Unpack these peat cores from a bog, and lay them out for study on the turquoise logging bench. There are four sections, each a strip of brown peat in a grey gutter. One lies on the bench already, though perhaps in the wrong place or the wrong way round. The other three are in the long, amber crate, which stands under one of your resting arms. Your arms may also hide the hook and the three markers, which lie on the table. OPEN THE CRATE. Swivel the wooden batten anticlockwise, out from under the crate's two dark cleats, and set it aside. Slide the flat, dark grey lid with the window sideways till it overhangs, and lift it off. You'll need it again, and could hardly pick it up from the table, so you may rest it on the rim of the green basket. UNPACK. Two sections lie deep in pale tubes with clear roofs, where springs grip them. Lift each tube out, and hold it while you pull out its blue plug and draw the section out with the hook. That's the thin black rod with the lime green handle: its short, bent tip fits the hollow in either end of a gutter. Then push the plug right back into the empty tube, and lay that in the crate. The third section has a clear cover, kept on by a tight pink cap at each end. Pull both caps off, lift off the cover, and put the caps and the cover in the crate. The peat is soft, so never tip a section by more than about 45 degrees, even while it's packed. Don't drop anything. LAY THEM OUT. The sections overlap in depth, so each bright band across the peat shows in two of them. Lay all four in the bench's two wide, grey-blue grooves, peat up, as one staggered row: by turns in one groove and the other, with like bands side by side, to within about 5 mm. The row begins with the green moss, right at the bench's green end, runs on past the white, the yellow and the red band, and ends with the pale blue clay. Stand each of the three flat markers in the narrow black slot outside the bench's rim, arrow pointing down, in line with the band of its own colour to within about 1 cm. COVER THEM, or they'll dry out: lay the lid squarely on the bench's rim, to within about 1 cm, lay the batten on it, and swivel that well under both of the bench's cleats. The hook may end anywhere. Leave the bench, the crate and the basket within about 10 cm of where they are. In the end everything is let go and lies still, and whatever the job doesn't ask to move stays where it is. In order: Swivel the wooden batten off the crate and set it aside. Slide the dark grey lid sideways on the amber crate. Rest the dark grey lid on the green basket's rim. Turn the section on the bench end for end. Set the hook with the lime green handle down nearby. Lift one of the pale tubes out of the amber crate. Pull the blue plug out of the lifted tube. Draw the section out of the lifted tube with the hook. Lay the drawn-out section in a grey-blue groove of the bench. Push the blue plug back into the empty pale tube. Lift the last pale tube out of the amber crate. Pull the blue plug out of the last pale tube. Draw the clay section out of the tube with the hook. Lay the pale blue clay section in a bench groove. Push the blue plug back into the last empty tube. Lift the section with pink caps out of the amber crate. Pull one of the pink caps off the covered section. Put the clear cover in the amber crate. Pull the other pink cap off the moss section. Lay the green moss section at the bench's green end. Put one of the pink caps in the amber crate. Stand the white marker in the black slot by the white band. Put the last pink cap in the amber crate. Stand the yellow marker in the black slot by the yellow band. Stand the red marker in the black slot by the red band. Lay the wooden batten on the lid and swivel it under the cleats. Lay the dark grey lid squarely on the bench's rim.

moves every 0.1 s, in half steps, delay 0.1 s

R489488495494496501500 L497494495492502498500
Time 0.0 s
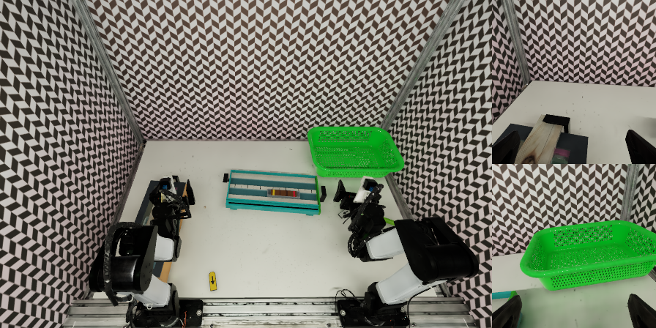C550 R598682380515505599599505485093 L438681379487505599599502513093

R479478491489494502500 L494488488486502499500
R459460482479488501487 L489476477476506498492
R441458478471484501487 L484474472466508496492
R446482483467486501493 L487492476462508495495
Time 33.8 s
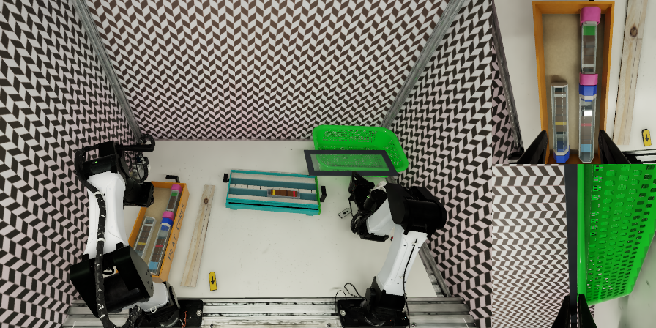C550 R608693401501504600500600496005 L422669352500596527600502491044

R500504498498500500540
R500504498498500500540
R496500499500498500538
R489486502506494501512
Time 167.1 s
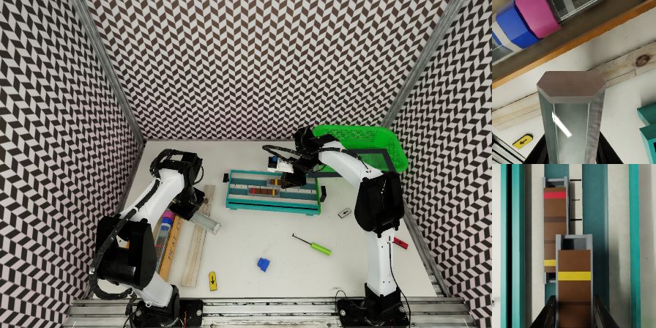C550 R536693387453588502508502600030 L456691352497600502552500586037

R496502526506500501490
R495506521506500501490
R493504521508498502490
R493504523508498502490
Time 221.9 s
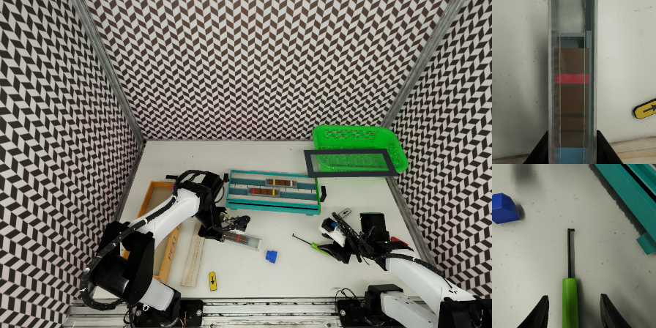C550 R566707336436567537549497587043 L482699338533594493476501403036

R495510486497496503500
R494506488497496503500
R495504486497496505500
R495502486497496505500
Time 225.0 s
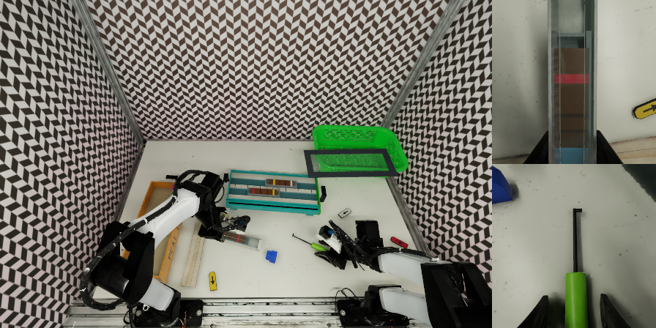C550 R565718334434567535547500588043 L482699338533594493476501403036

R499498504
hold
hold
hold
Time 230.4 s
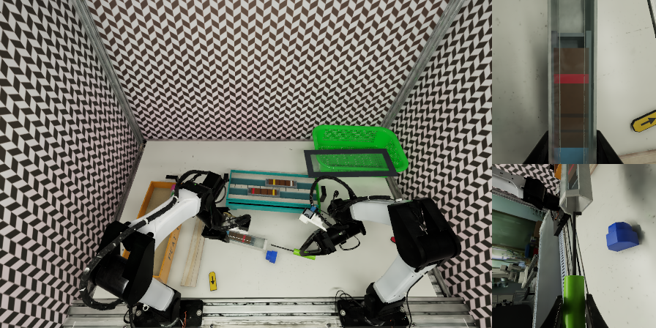C550 R544695322412532466512586550018 L487698336541591490474502404037

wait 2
R498500500500498502490 L502498500
R495498497500496502490 L502498499
R495498497 L511498496
R497502497 L517498496
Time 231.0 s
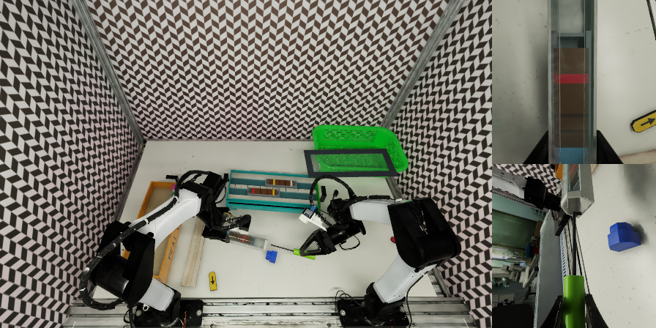C550 R544695322412532465512586549018 L487698336541591490474502404037

R500502500 L526498496
R500502500 L528500496
R500492500 L529500499
R500482498 L529500501
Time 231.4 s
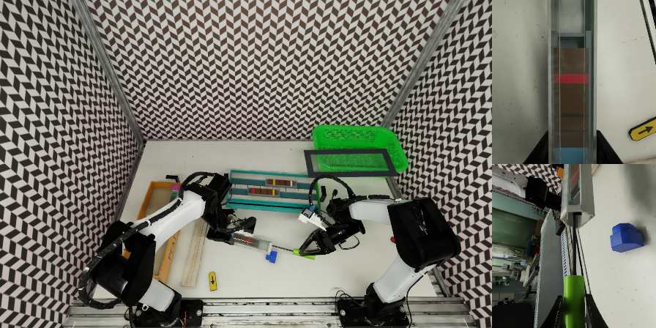C550 R544694322412532464511586549018 L492698334541591489472501404037

R500480500 L526500504
R500480498 L523500505
R500488498 L521502509
R500492498 L519502508
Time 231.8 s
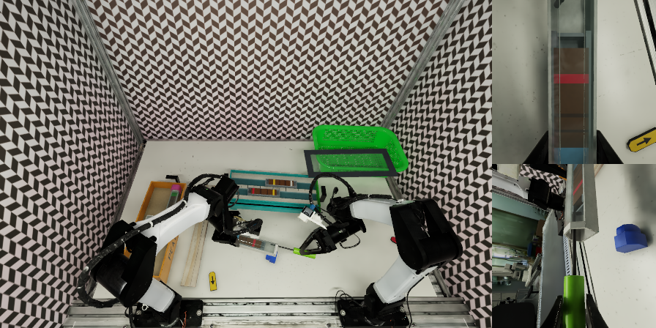C550 R544692322412531464511587549018 L496697333542590489472501404037

R500496500 L519502508
R500498502 L521502509
R500500502 L522502509
L524502510
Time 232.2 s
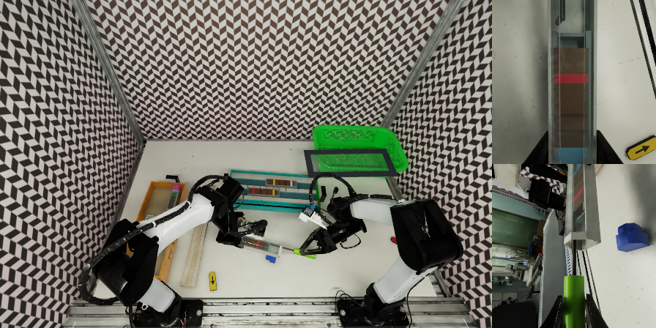C550 R544692321412531464511587548018 L499697331542590488472500404037

L518502512503496503490
R500504502 L509502514503496503490
R500506502 L502502517505496503490
R500512502 L500502516505498503490
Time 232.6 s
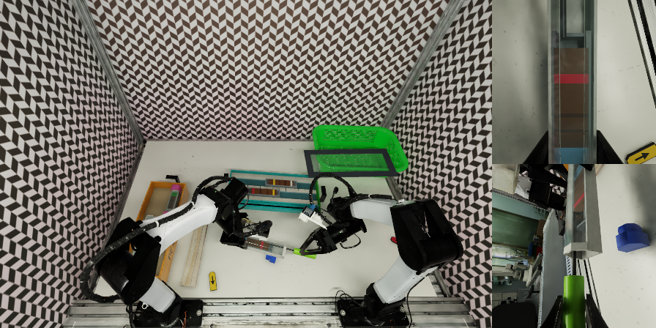C550 R544692321412531464511587548018 L502697331542590488473500404037

R500518502 L500502516505498503490
R500524502 L501504515505498503490
R500526500 L501504513
R500526498 L500502510
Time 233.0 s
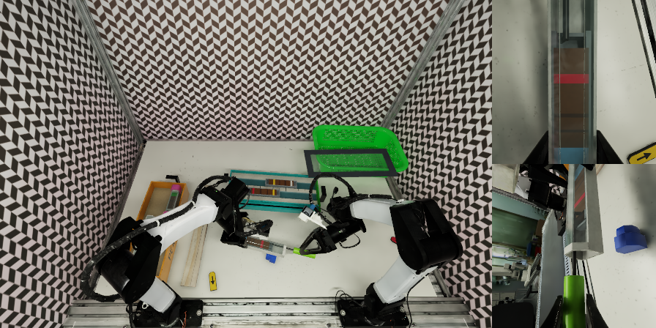C550 R544692322412531464511586550018 L502698332541590489474501404037

R501526496 L501500506
R501522496
R501520494
R501518494
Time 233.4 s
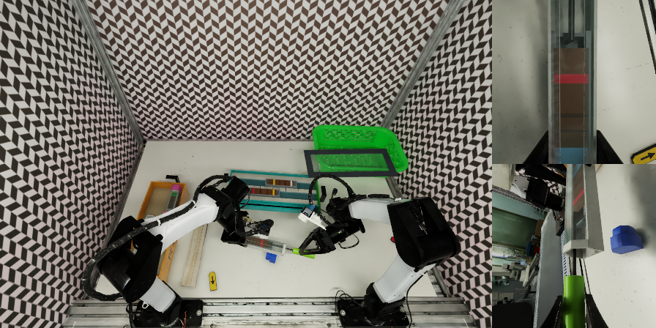C550 R544694322412532464510586550018 L502698333541591491474502403037

R501516494
R501516494
R501516494
R501512494
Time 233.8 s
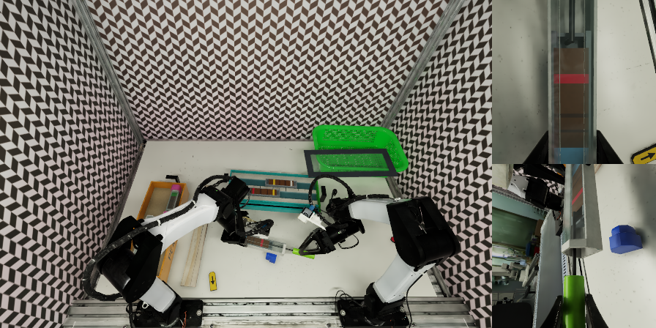C550 R544695322412531464510586550018 L502698333541591491474502403037

R500506498
hold
hold
hold
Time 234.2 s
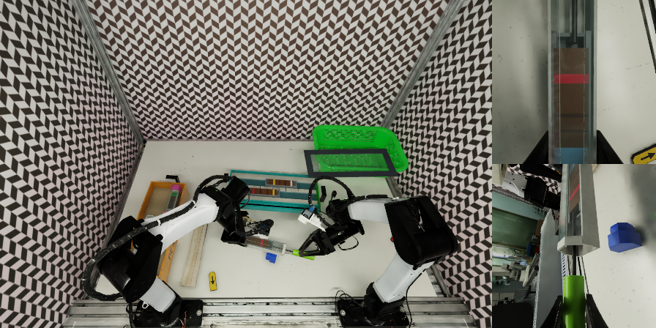C550 R544696322412531464510586550018 L502698333541591491474502403036

hold
R503504495499498496490 L484504500499500504490
R508508492497498493490 L466508504500498510490
R509510490496498493490 L452510505499496512490
R511512488494496490490 L441512507500496516490
R511512486494496488490 L435512507501496515490
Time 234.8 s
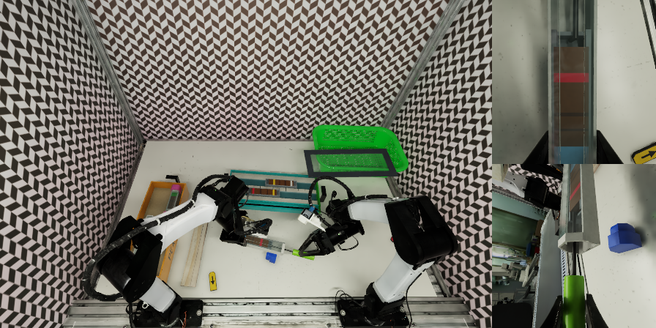C550 R544696322412531464510586550018 L501698334541591491474502403036

R511512486494496488490 L431510506501498515490
R511508490496498491490 L436508503502500511490
R508506492496498493490 L442504501502502509490
R509506490496498491490 L440504500502502509490
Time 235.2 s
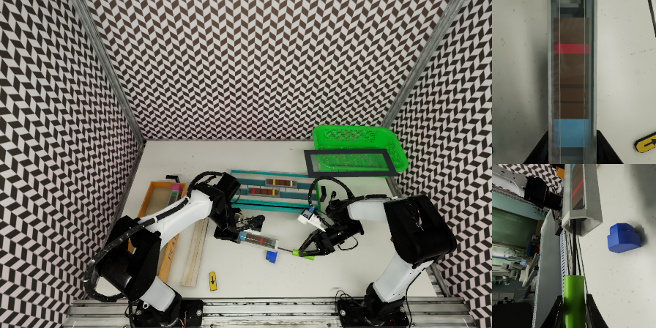C550 R544696322412531464510586550018 L495698336540591491475502403036

R509506490496498491490 L436506501502500509490
R509508490496498491490 L434506501502500509490
R509508488496498491490 L437506498502500509490
R511508488494498488490 L442508495500500510490
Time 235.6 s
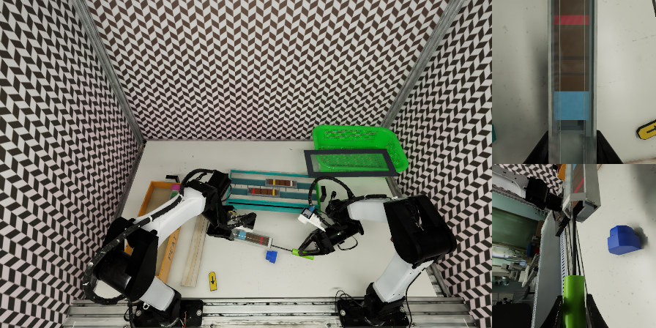C550 R543696322411530465509586551018 L490698338541591492474503403036

R511508486494498488490 L455508491500500510490
R511508488494498488490 L457508492500500510490
R509506488494498490490 L459508492500498508490
R508504492496498493490 L454508493500498510490
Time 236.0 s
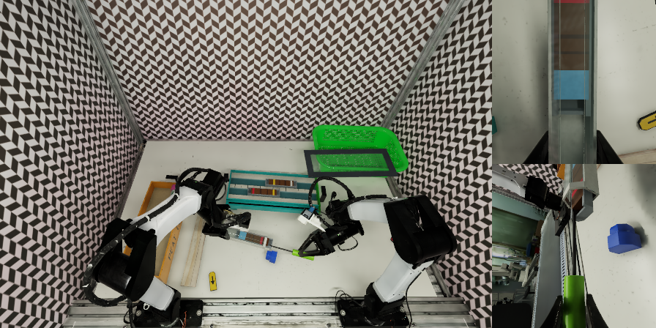C550 R544696322412530465510586550018 L487698339540591492473503404036

R506504493496498493490 L454506493500498508490
R505502495497498495490 L458504494500498508490
R503502497 L464504494501498506490
L471504491501496506490
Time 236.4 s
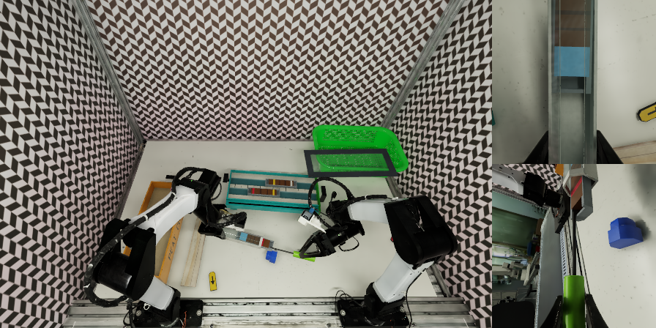C550 R544696321413532463511587548018 L484698339540591491473503404036

L473504492501496506490
L475504492499496506490
L475502492501496506490
L475502492501496506490
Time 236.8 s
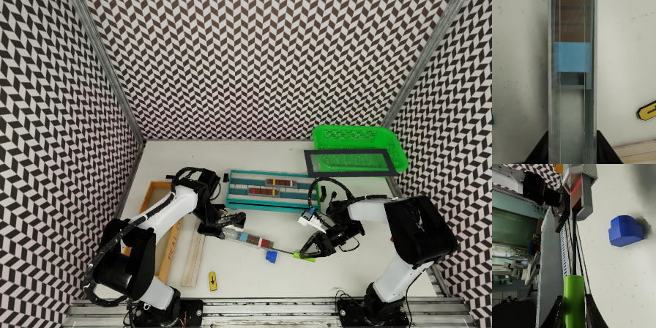C550 R544696320413532463512587548018 L483698339539591491472503404036

L479502493501496506490
R497496505 L493498494
R494492509503502507490 L503500495
R494492509503504507490 L505500495
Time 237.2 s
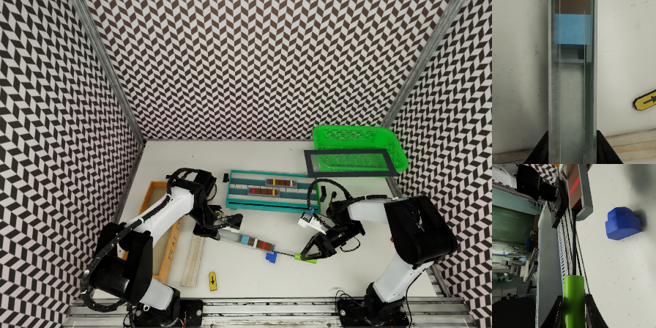C550 R545698319415535461514587548018 L479698339536593492474502403036

R494492509503502507490 L505500495
R494492509503502507490 L505500497
R494492509503502507490 L505500497
R494492509503504507490 L505500497
R494492509503504507490 L505500497
R494494507503502507490 L505500497
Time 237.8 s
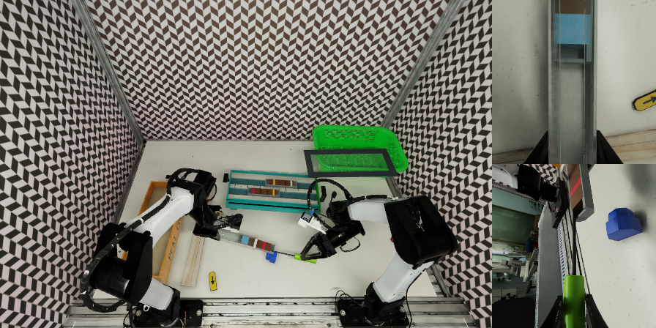C550 R545697320415535461514587548018 L479698339536593493474502403036

R494496507 L505500497
R497498505 L505500497
R499500504 L503500497
hold
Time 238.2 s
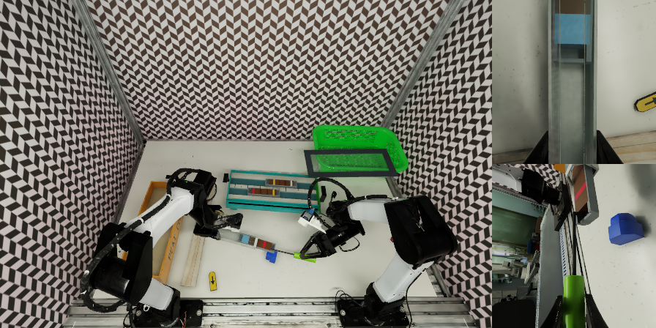C550 R545696320413533462512587548018 L479698339536593493475503403036

hold
hold
hold
R497496505501502502490 L502496499497502495490
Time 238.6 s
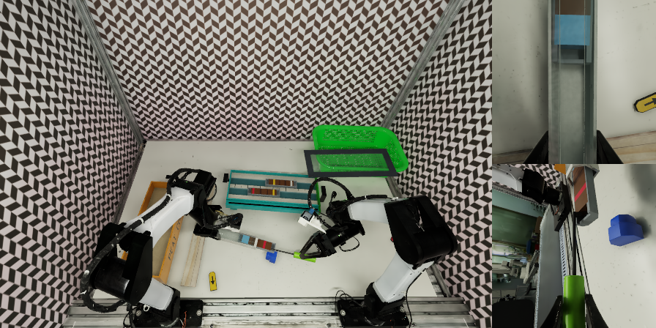C550 R545696320413533462511586549018 L480698339537593493475503403036

R494488509503502505490 L504494499496504489490
R494480509 L505494497496504491490
R495474505 L502496499497504493490
R498472501
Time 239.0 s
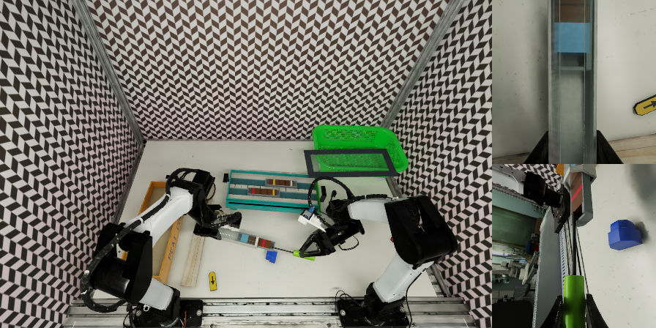C550 R544696322413532463510586550018 L480698339540591492475503403036

R500472498
R501472496
R501472494494502499490
R502470492494502499490
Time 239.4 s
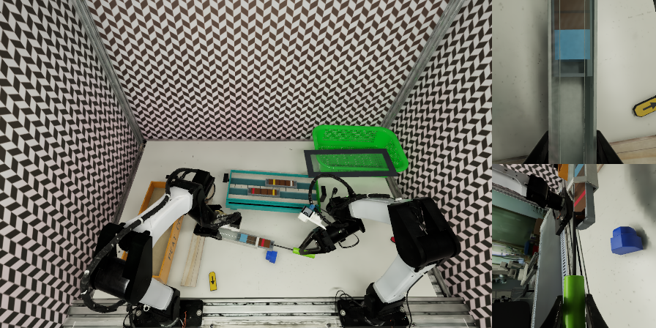C550 R544693323412532464510585552018 L481697339541591492474503403036

R502474492494502499490
R502480492494502499490
R502486492492500498490
R502488492492500498490
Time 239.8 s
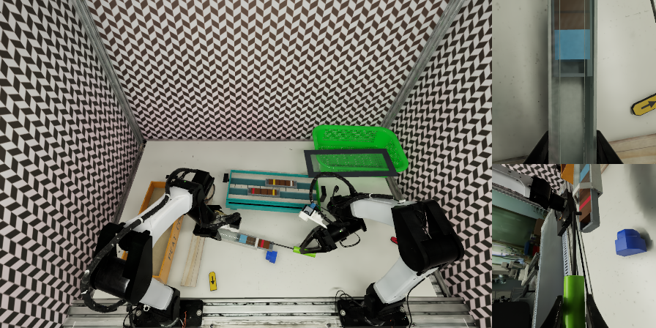C550 R544691322412532464509585552018 L480698338541591491473502404036

R501488494494500499490
R502492492 L501498504
R501494494 L501498504
R501494496
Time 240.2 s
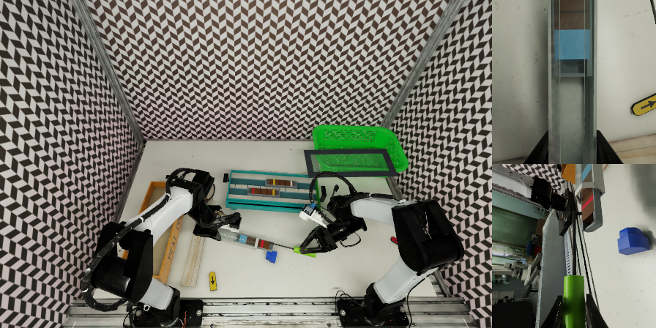C550 R544690322412531464510586550018 L480698338541591490473502404036

R500496498
hold
hold
hold
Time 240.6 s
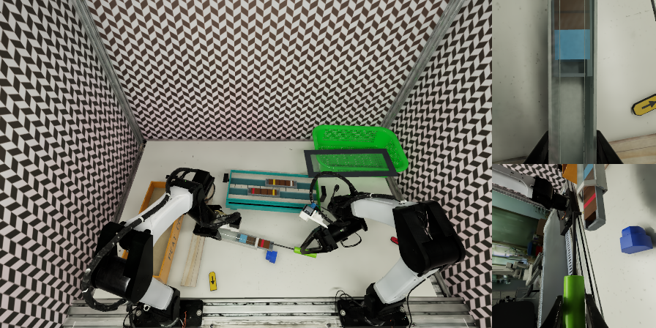C550 R544689322412531463510586550018 L481698338541591491473502404036

hold
R514498503
R529494507
R548490513509500496490
R560494514516498492490
R564506509528494486490
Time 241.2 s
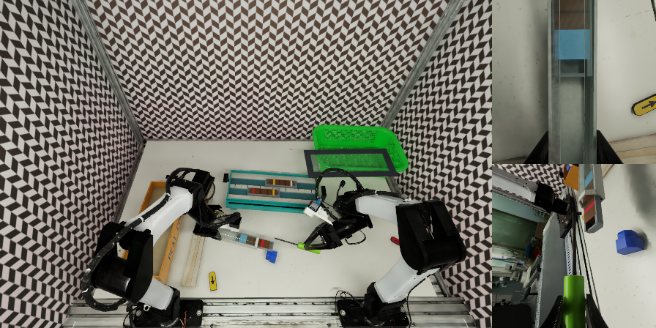C550 R548687325411531468510584553017 L481698338541591491473502404036

R563514504537492482490
R560528506546490480490
R557538509548490478490
R557552511548490478490
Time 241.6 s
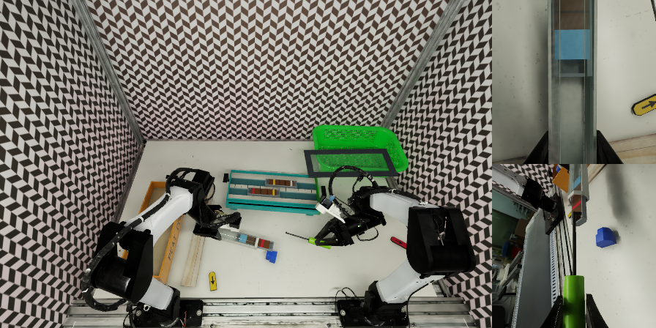C550 R557687328412541476515572568018 L481698338541591491473502404036

R555564513550492479490
R553570512553492477490
R550572516554492478490
R547572519554494478490
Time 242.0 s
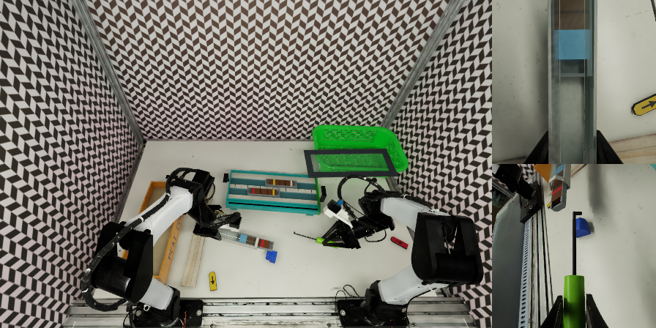C550 R564693330416552487520553582018 L481698338541591491473502404036

R546574523556494478490
R544576525557494476490
R543576527557494476490
R532558522543496481490
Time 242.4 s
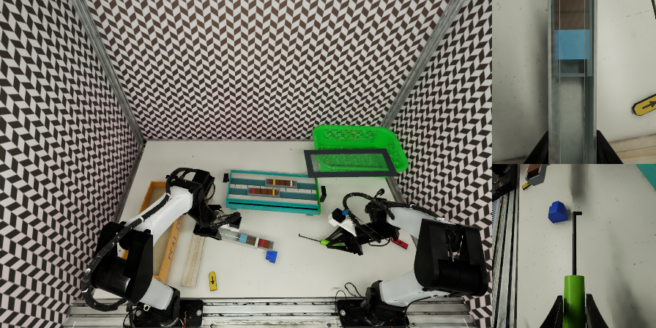C550 R569702332419559500522530593018 L481698338541591491473502404036

R528556521539496482490
R524552520539498482490
R525554518537498484490
R521548515528498484490
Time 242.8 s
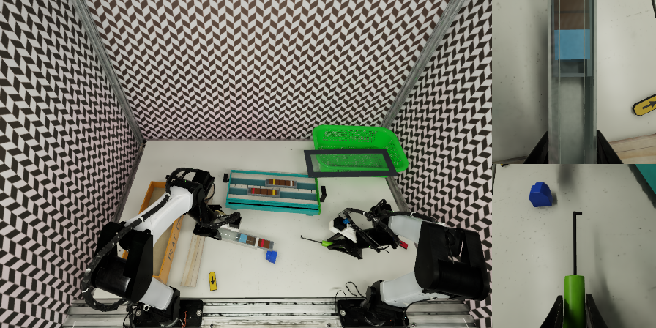C550 R572708333422562511522512597018 L481698338541591491473502404036

R518542519522498487490
R514540511515500489490
R511538505508500492490
R510536500504500493490
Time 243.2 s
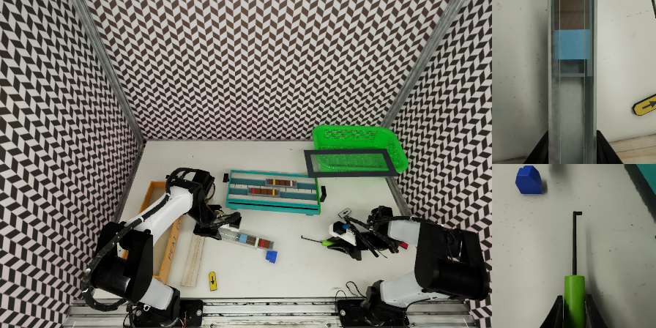C550 R574712335424563517522500598018 L481698338541591491473502404036

R510536502502500492490
R508538500499502494490
R509534498499502494490
R509528496499502494490
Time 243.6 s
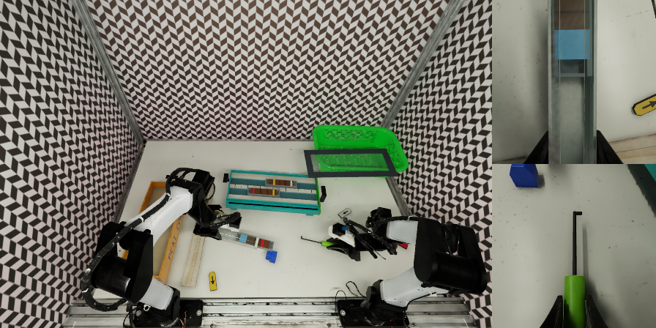C550 R574715336424563518522499598018 L481698338541591491473502404036

R509522498499502494490
R507522496497502493490
R506522493497502493490
R506522493496502493490
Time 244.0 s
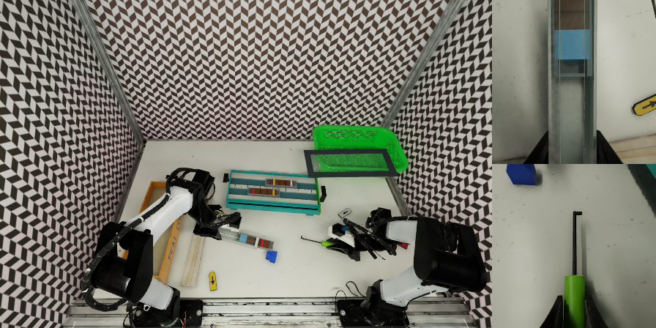C550 R574715336425563519522497598018 L481698338541591491473502404036

R505518495495500495490
R504512499
R502506500
R504504501
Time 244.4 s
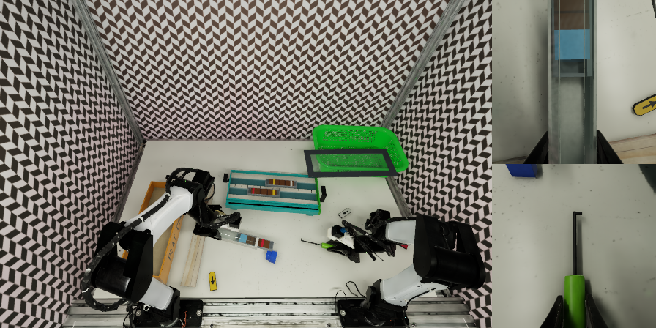C550 R574717335426565518522499598018 L481698338541591491473502404036

R504504501
R502504500500500498520
R502504500500500498520
R502502500500500498515
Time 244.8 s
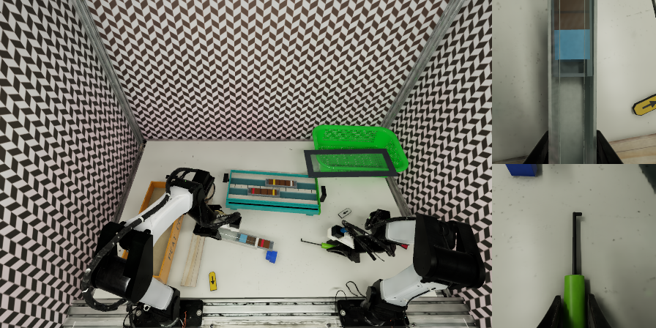C550 R575718336426565518522498598028 L481698339541591491473502404036

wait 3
R498492500
R499486498
R499478498
R499470498
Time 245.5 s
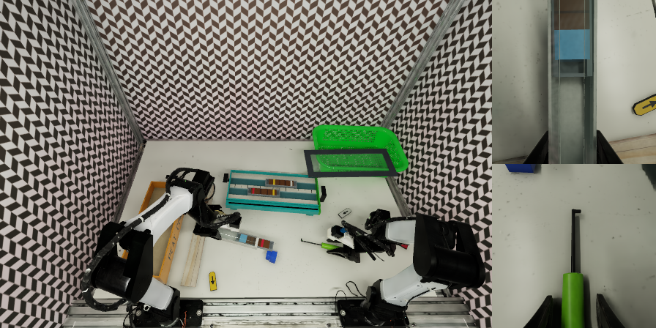C550 R575718336427566518522498598036 L481698339541591491473502404036

R499460498
R498450500
R490446498
R481448493496502499500
